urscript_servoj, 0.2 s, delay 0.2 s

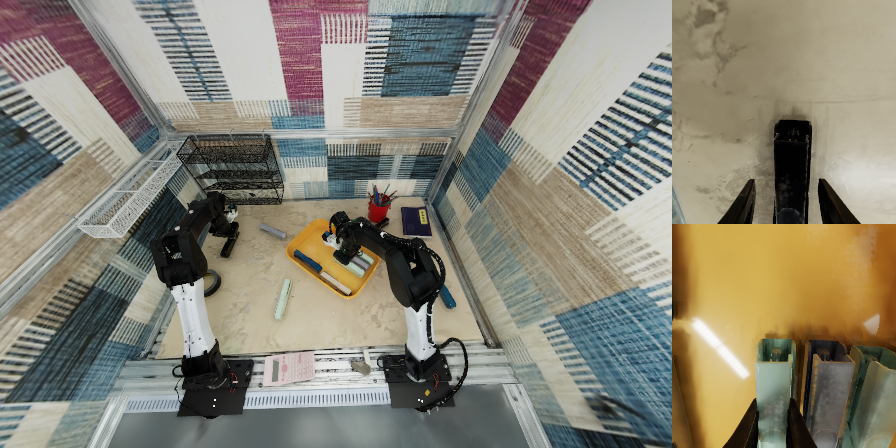R joints 28 118 89 -52 -4 -23, 369 -97 42, 9 15 -99, 78 -63 -2, 20. L joints 10 138 121 -60 -5 17, 508 411 38, 18 12 -98, -10 -99 -14, 44. Camera -49 -65 794, 63 0 -78, -2 -100 -1
servoj([0.4885, 2.0541, 1.5463, -0.9020, -0.0755, -0.3998]) # right
rq_move(202) # right
servoj([0.1748, 2.4054, 2.1032, -1.0529, -0.0833, 0.2945]) # left
rq_move(135) # left

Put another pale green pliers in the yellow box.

servoj([0.4885, 2.0541, 1.5463, -0.9012, -0.0756, -0.3998]) # right
rq_move(160) # right
servoj([0.1752, 2.4063, 2.1052, -1.0557, -0.0744, 0.2950]) # left
rq_move(255) # left
